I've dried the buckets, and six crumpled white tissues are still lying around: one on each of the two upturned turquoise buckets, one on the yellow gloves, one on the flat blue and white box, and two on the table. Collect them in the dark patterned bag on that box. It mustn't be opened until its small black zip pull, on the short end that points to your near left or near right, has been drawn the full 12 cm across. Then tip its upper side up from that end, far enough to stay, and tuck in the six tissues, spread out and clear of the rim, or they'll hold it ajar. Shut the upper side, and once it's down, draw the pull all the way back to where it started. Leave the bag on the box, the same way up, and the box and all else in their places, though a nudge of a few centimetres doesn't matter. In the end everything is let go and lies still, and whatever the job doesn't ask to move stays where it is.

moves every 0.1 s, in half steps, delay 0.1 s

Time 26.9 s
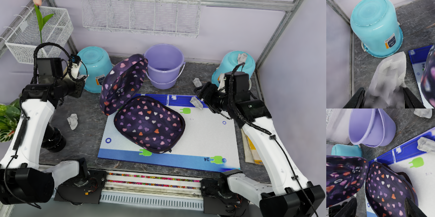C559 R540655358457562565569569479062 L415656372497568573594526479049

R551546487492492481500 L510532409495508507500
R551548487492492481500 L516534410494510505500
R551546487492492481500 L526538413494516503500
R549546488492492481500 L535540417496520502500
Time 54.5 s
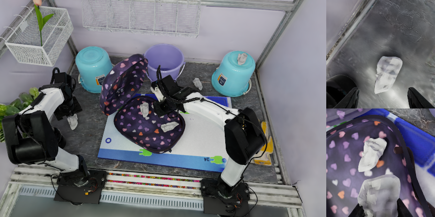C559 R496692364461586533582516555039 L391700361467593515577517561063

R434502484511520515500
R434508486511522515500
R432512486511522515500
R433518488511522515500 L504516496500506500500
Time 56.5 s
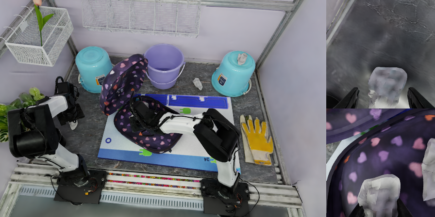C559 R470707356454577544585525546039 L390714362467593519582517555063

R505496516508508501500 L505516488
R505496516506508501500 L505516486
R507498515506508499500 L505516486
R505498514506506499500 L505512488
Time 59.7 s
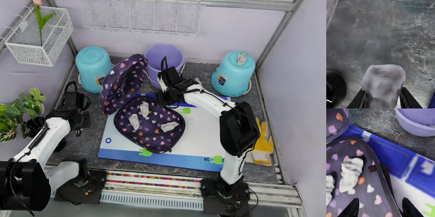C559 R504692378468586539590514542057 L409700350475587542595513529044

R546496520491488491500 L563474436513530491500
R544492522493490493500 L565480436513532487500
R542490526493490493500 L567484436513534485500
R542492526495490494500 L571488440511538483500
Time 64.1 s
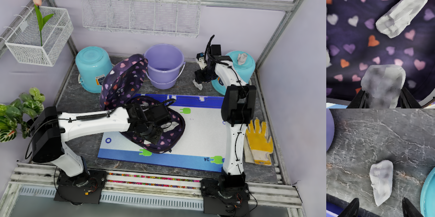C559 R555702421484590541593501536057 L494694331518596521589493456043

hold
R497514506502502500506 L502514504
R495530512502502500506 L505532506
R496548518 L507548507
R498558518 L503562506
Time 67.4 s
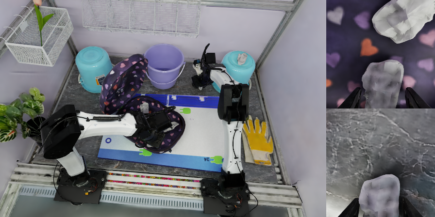C559 R554717425484590541594500535054 L495709332517596520589493455057

R500504500500500500492 L491420493503504492500
R500504500500498500492 L483410493505510486500
R502504498498498500492 L469412495505512484500
R502506498498500500492 L459428494503514486500
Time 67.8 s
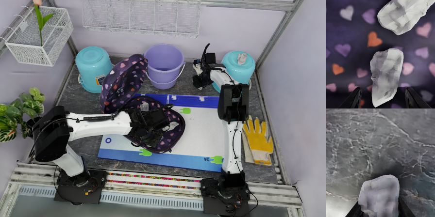C559 R554717425484590542594500535042 L492702331519596520588492453057

R502506498498500500492 L451448490503514490500
R497474494500500502492 L448464484501514492500
R495444490500502502495 L452470484501514492500
R493436491500502502495 L467472487501512492500
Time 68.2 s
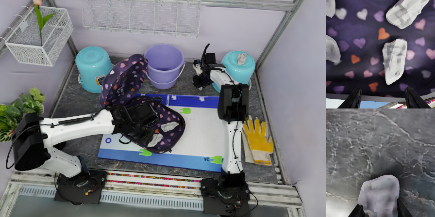C559 R554718425484590541594500535039 L484695331524595520585489449057

R480420474503504506506 L469472489501512492500
R466402459505506510500 L465474487501512492500
R464402459505506510500 L469478489501510494500
R454394458507504509500 L465474485503510492500
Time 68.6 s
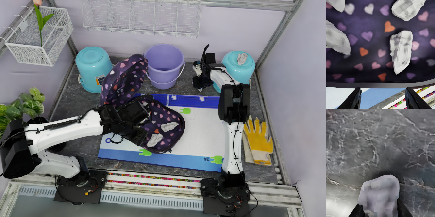C559 R552715420484591538594503534039 L478692330527594519583487446057

R450400454507504509500 L463474485503510492500
R448414436501502510500 L450474484503510492500
R444416431499500508500 L448472484505510492500
R442418433501498508500 L448472482505510492500
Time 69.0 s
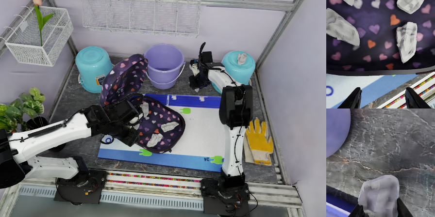C559 R545707413481591538594505533039 L471689328530593519581486443057

R442422431501498506500 L450476480505510493500
R440428429500496504500 L450478478507508493500
R440430431500496502500 L450480478508508495500
R442436431502498498500 L448480477510506495500
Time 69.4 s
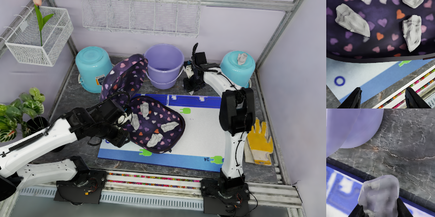C559 R535701403478591535593508537039 L463686326533592521579485441057

R444440429 L448480478512502497500
R446446429506502495500 L448482478514500497500
R448446430508502495500 L446482481516498499500
R448448434508502495500 L442484485516494501500
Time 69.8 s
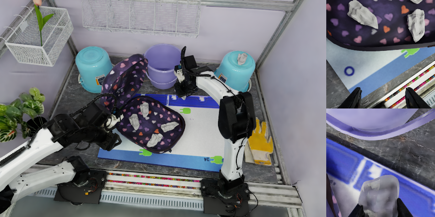C559 R524698392479592533591506540039 L454684323535590527579487440057

R448448436510502497500 L443484489518490502500
R450452436510504499500 L439484495516486505500
R450456434510504499500 L440484499515482507500
R448458438510506501500 L438482505513480507500
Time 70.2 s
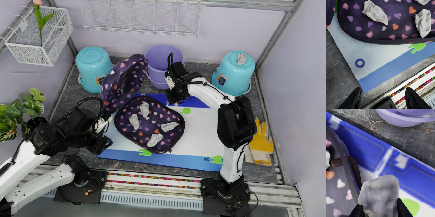C559 R514696380481593532590504544039 L446681321534587535583491444057

R449462442512506503500 L440476505513480507500
R451474444512510503500 L442468507511480507500
R453482446514512503500 L446460507511484507500
R456498458516516505500 L468464505510492505500
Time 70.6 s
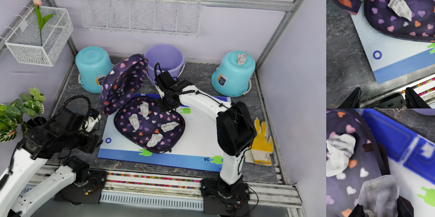C559 R504697369482593532589501545039 L435680323522588541591497458057

R461508467517520507500 L488472499510502501500
R477496488517520507500 L506480497508510499500
R485496509517518509500 L506480499510506497500
R490500523515514509500 L506478503510504495500
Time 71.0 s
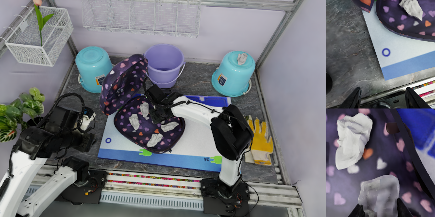C559 R499703361485592535591499541039 L432679322518589542592500461057

R494514523513512507500 L506478503510504495500
R496512518508510503500 L504480504510502495500
R497514516508508503500 L504486502508502495500
R497510516506506503500 L502494502
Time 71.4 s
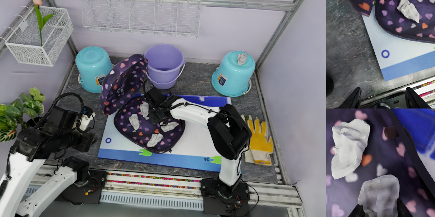C559 R498706363485591539593499538039 L432677323519588544591500459057

R497508514506504503500 L502498502
R497506514506504501500 L502498504
R499508512506504501500
R499508512506504501500
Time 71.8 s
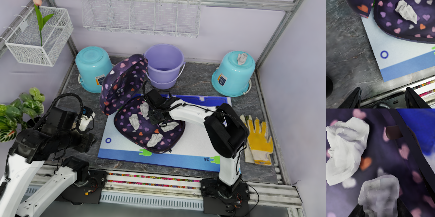C559 R497709364484591539593500537039 L432677322521587545591500458057

R501508512504504502500
R501502512504504502500
R501496510504504502500
R501492510506504501500
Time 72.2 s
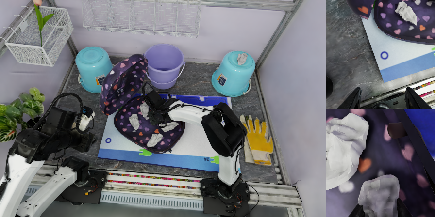C559 R497712364484591539593500537039 L433676323521587545591500459057

R503492508
R503494508
R505492508
R503492506
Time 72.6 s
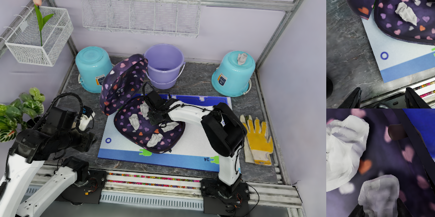C559 R496712365484590540593500537039 L433676323521586546591500459057

R503492506
R502494504
R502494502
R500494500
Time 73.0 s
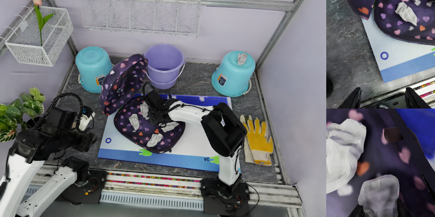C559 R497712365485590542593499536039 L433676323521586546591500459057

R500494500
R500494500
R500494500
R500494500
R500496500
R500496500
R500496500
R500496500
R500494500500500500519
R500494500500500500519
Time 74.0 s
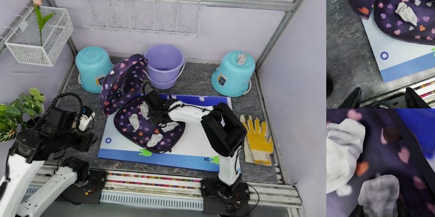C559 R497712365485590542593499536042 L433676323521586546591500459057

R501466492500498500512
R505436486
R519404488500508500500
R530382495500518502500
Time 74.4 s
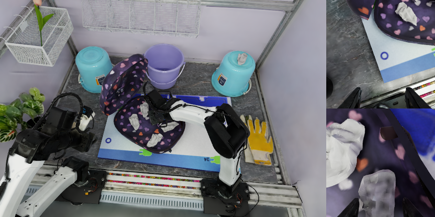C559 R498707364485590542593499536057 L433676323521586546591500459057

R547396512498524500500
R568422522496526496500
R581454529492526495500
R581468529491522493500
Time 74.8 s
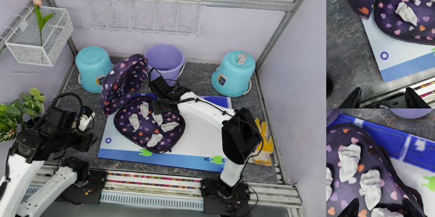C559 R504690368487588545597502525057 L433676323521586546591500459057

R573468530493518495500
R565460532496516498500
R563458535498514500500
R563458537500514500500
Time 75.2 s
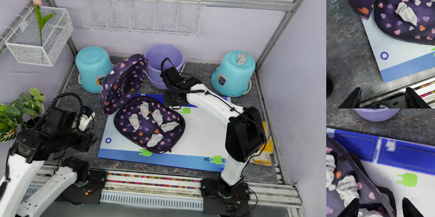C559 R517686374495590544599500512057 L433676323521586546591500459057

R563462535500510500500
R559462535500508500500
R559462537498508500500
R557462537500508500500
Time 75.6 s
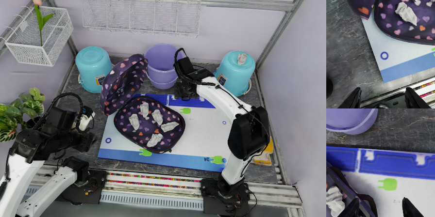C559 R530681381499589545600500502057 L433676323521587546591500459057

R558470539498506498500
R557482537496506496500
R558486539494506497500
R558494541492506497500
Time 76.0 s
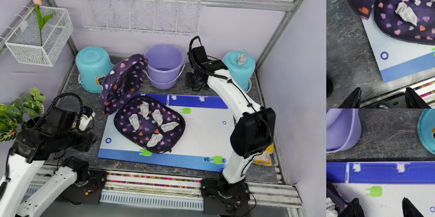C559 R541672387503587549600500494057 L433676323521587546591500459057

R558500541492506497500
R558500541492504497500
R556500541494504497500
R556498543496504498500
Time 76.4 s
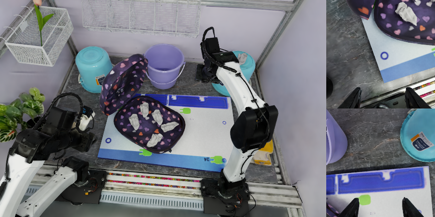C559 R553668394507587549599499486057 L433676323521587546591500459057

R558498543496504498500
R558500545496504498500
R558500547498502498500
R558502545498502498500
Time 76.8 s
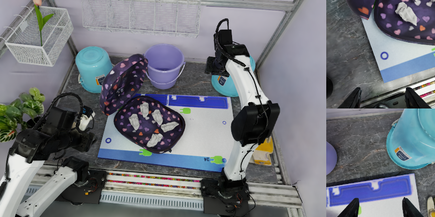C559 R565663401512585551598499479057 L433676323521587546591500459057

R558504545498502498500
R558502547500502498500
R559504549502502498500
R559504549502502498500
